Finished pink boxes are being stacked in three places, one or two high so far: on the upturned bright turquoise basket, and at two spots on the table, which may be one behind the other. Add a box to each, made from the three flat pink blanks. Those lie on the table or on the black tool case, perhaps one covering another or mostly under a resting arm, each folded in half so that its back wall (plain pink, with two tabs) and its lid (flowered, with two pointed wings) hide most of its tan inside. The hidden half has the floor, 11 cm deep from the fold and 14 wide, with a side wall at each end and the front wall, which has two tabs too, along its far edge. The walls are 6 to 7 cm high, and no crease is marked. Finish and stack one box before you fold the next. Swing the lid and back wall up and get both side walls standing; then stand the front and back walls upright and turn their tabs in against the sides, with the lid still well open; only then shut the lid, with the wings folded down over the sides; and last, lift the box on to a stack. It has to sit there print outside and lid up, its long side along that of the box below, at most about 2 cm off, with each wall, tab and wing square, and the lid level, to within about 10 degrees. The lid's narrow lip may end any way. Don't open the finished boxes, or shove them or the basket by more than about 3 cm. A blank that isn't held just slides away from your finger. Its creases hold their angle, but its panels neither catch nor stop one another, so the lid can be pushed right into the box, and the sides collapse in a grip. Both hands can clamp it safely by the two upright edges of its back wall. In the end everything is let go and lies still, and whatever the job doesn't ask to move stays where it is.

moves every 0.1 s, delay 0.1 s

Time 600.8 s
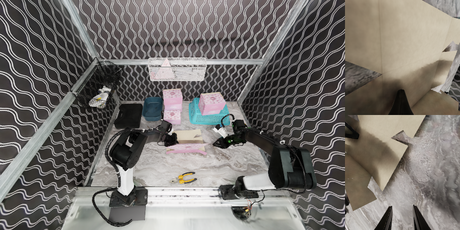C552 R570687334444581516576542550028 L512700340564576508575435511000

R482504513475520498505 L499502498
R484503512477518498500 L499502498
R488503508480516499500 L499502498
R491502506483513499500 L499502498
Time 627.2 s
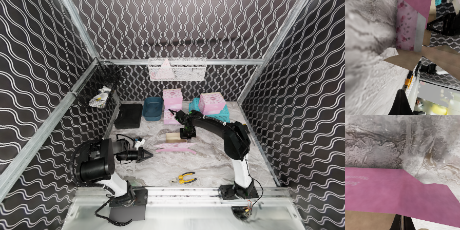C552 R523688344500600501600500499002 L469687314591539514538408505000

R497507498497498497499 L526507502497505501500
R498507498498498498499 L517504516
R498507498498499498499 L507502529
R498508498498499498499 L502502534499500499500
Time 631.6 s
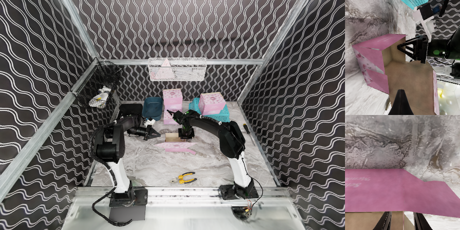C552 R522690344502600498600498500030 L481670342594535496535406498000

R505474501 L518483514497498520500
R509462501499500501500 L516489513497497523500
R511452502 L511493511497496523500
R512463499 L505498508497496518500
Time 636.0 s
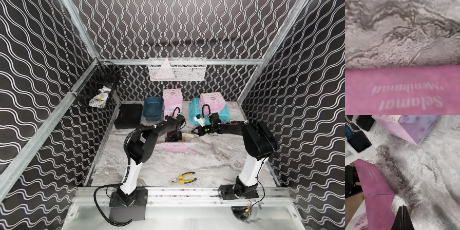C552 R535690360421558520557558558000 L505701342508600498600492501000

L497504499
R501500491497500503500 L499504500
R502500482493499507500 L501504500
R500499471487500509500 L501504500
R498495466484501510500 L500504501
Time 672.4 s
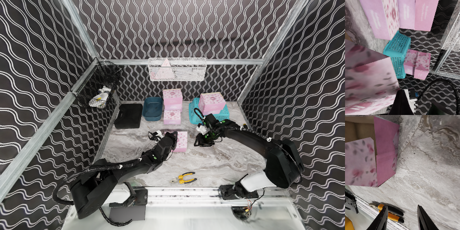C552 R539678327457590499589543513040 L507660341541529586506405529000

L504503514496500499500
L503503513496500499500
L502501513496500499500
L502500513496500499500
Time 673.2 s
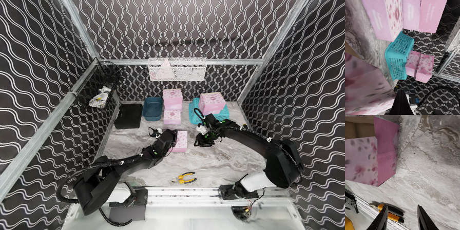C552 R539678327457590499589543513040 L507661345542534584506406535000

L503498506
L503498507
L503498507
L502498506
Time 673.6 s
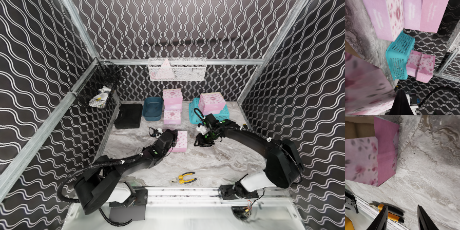C552 R539678327457590499589543513040 L508661346542535584506407536000

L501499503
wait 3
L500504502498500500500
L501507504496500500500
L500513508493500500500
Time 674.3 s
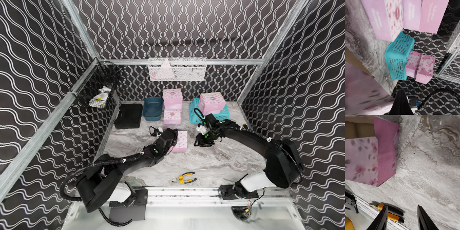C552 R539678327457590499589543513040 L508661347542535584505407536000

L500518510491500500500
L500522511488500500500
L500525510486501500500
L500526508486501499500
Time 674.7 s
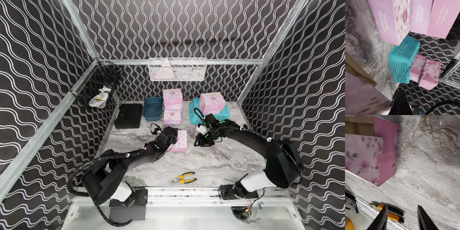C552 R539678327457590499589543513040 L508666352541542581505410544000

L500525505486501499500
L500522502488501500500
L501518501490502500500
L501515500492501500500
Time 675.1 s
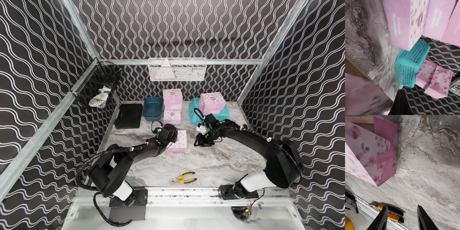C552 R539678327457590499589543513040 L508672355541551576504416554000

L500515500492501500500
L500515500493501500500
L499511500494501500500
L499510501495500500500
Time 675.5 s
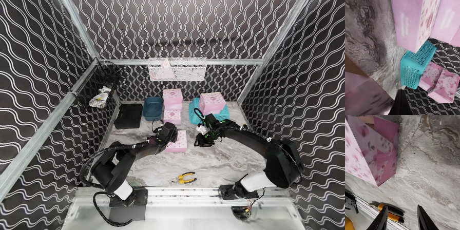C552 R539678327457590499589543513040 L508675356542556572504420560000

L499509502494500500500
L499508502495500500500
L499507500496500501500
L499506497
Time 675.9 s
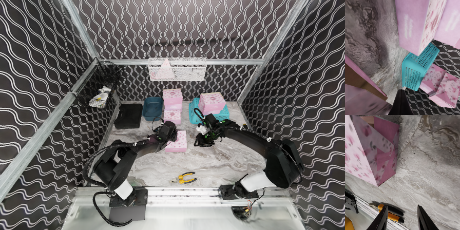C552 R539678327457590499589543513040 L508676357542558570504422563000

L499505497
L499504497
L500504498
L500503498
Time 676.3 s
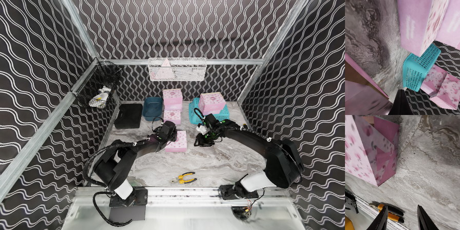C552 R539678327457590499589543513040 L508677357541560569504423564000

L500502499
L500502499
hold
hold
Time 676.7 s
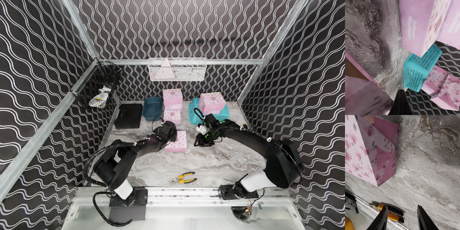C552 R539678327457590499589543513040 L508678356541560568505424564000

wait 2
L500503500499500500500
L500507501498500500500
L500506501
L500506501498500499500
L500505502498500499500
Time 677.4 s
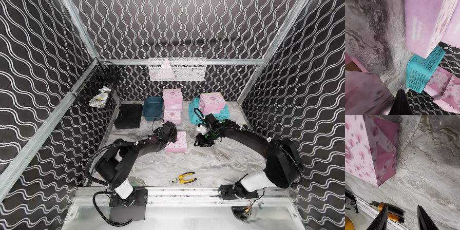C552 R539678327457590499589543513040 L508680356541562567505425566000

L500504503
L499505503498500499500
L499504503
L499501504
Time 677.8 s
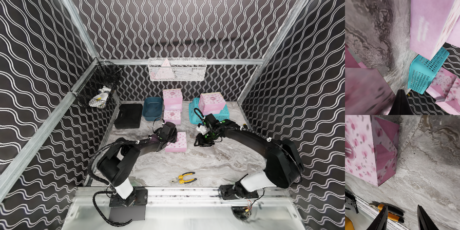C552 R539678327457590499589543513040 L508682356542564565506427568000

L499500503
L499498504
L499496504
L499496504
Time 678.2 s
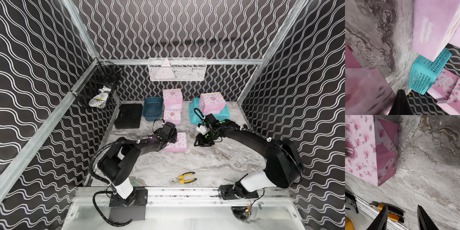C552 R539678327457590499589543513040 L508683356542564564506428569000

L499496504
L500497503
L500497503
L501497502
L500498502
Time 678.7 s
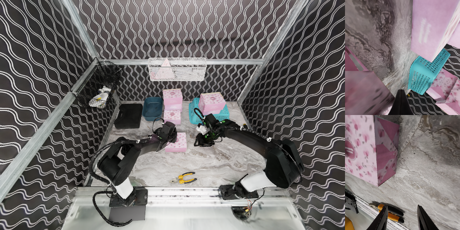C552 R539678327457590499589543513040 L508683356542564565505427568000

hold
hold
hold
hold
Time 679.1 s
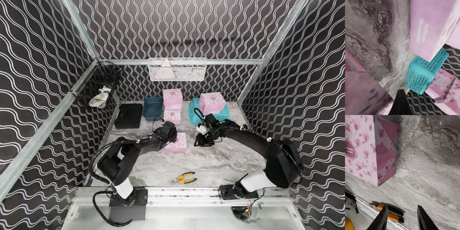C552 R539678327457590499589543513040 L508682357542563565504427568000

L500496498
L499492497
L498480492
L497468487
L497459476506498500514
L499456468512497500509
L498473471510497501506
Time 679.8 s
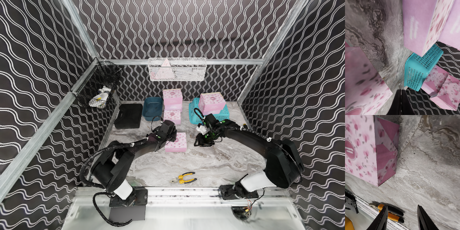C552 R539678327457590499589543513040 L508674354542560567503425566007

L493492466510496503504
L489501465511494503507
L487501463512493503505
L491492461515493501508
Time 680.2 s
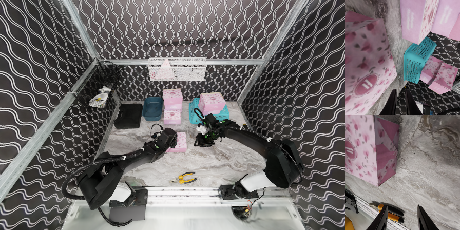C552 R539678327457590499589543513040 L507672342541555572505419559015

L491485464518492499508
L489487466517492499500
L487488466518491499508
L485488466518490499508
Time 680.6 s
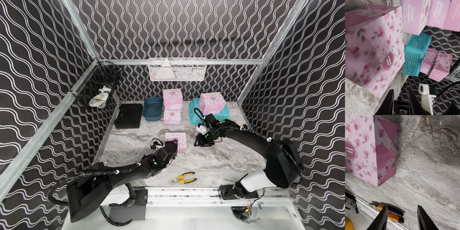C552 R539678327457590499589543513040 L507671329540545580505412547024

L485489467517490499500
L492502483512491498540
L499515498508491498540
R485500501501498500500 L499528509505492499540
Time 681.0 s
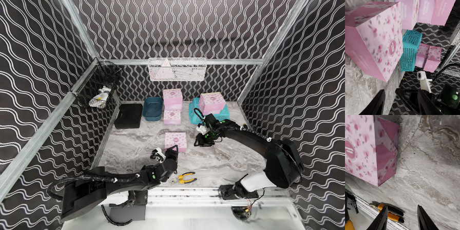C552 R539678327457590499589543513040 L508672320537533587503406535070

R473501502502497500500 L496530510503495499524
R472500502502497500500 L494515508504496496515
R473500502503497500500 L494507507504497495500
R477499503503498500500 L495505506504499496500
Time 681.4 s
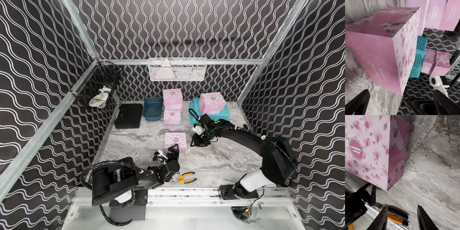C552 R532678327457590498589543516040 L508681322534533588503406535093

R477500503504498500500 L493509504503499499500
R479500502503498501500 L493511503
R485500502503499501500 L495507501
R491503503 L494505499
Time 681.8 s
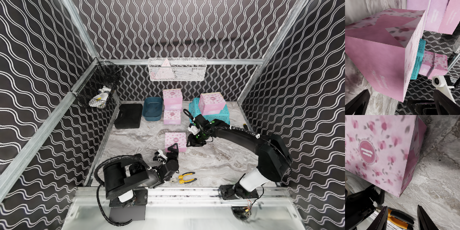C552 R526679327457590498589542519040 L508684324533531589499406533093

R494505502 L493505497
R496508501 L492507496
R498512499 L491509496500501503500
R500515497 L491509496500501504500
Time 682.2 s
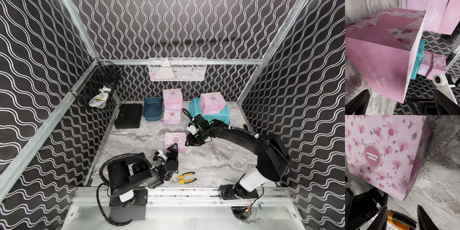C552 R524679328456590500588543520040 L508685325534529590497405532093

R501516496 L492507497500501504500
R500512496 L493506497500501504500
R500509497 L493505497500501504500
R500508497 L493506496499501504500
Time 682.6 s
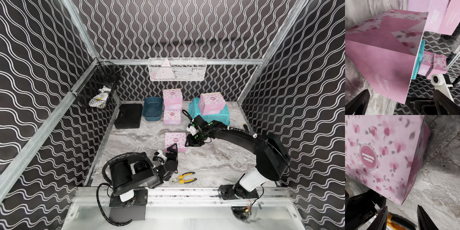C552 R524681328456590500588543520040 L507685325534529589497405532093

R501508496 L493506496499501504500
R501508496 L493506496499500504500
R502507496 L494504497500500504500
R501504498 L497502498
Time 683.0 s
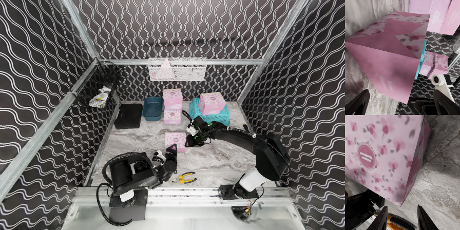C552 R524682328456590500588543520040 L506686324534530589498405532093

L498501499
hold
hold
hold
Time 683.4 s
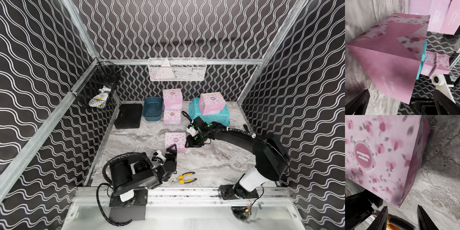C552 R524683327456590500588543520040 L506687324534530589500405532093

hold
R499502499 L500500503
R498504499 L500501505
R498506499 L500502506
R499507500 L500502507
R501506500 L502501506
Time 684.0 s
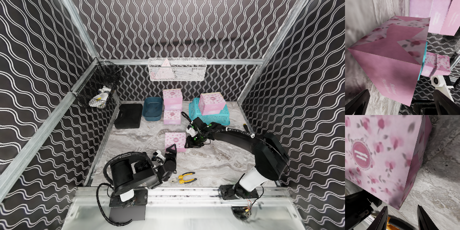C552 R524684327457590500588542520040 L505688325533531589501405532093

R502505500 L504500504
R503503501 L505499503500502498500
R503502502 L505499502500502498500
R504502501 L505498502500502498500
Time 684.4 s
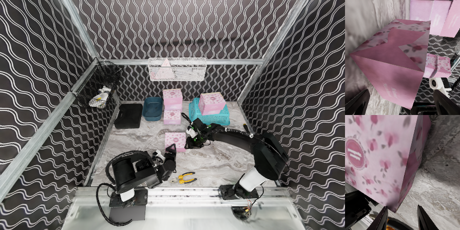C552 R524685327457590500588543520040 L504688325532531590502405532093

R504502501 L505498502
R504502500 L504499502
R504502500 L503499502
R505502499 L503499501
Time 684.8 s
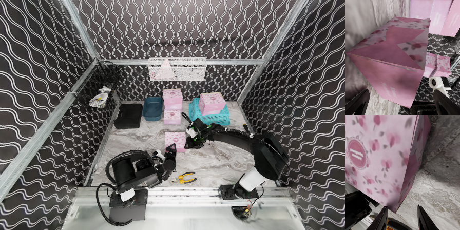C552 R524685327456590500588543520040 L505688326533531589501405532093

R505502499 L502499500
R504502499
R504501498
R503501498
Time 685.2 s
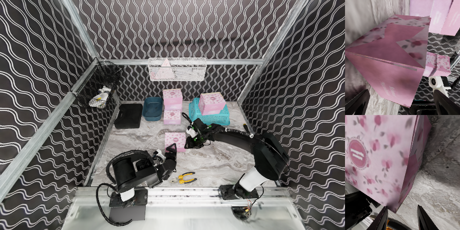C552 R524685327455589500588544520040 L505688326534530589500405532093

R505501498
R507501497
R508500497
R510500497
R511500498
R512500498
